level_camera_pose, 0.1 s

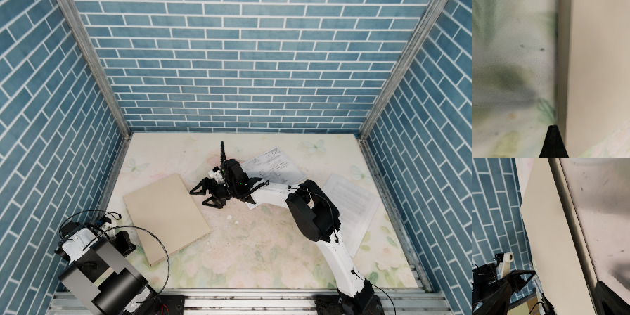R -128 834 484, -88 47 1, 47 88 -2, 81. L -338 856 303, 31 87 38, 75 -47 47, 0. Camera 896, 1 78 63, 100 -1 0
R468709371412547501547588498081 L415714326531587538575453547000

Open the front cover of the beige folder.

R467708371412547501547588498080 L416714326531587538575454547000
